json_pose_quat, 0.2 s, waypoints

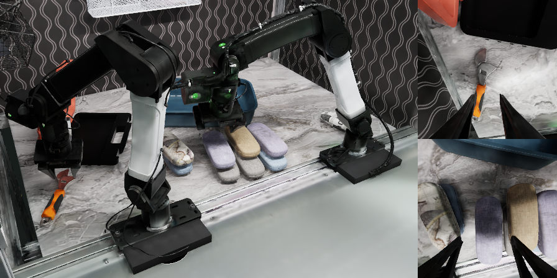R 156 61 113, 36 -10 -93, -26 -96 0, 81. L 222 452 67, 26 -1 -97, -31 -95 -7, 45. Camera -608 517 667, 73 -41 -55, -48 -87 1
{"right": {"position": [0.156, 0.061, 0.113], "rotation": [0.028, 0.973, -0.130, 0.191], "gripper": 0.081}, "left": {"position": [0.222, 0.452, 0.067], "rotation": [0.015, -0.979, 0.160, -0.130], "gripper": 0.045}}

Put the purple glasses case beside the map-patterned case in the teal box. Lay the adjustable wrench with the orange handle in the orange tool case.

{"right": {"position": [0.156, 0.062, 0.110], "rotation": [0.031, 0.973, -0.130, 0.190], "gripper": 0.082}, "left": {"position": [0.228, 0.459, 0.068], "rotation": [0.003, -0.961, 0.231, -0.152], "gripper": 0.046}}
